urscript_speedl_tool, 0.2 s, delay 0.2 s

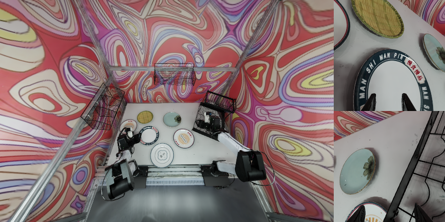R 291 741 483, -34 58 74, 89 45 6, 61. L -248 812 393, 30 47 83, 83 -56 2, 31. Camera 892, 0 77 64, 100 0 0

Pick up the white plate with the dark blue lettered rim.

speedl(in_tool([-0.051, -0.109, -0.040, 0.17, -0.45, 0.41]), a=5) # right
rq_move(89) # right
speedl(in_tool([-0.026, -0.017, -0.052, 0.00, -0.26, -0.59]), a=5) # left
rq_move(172) # left
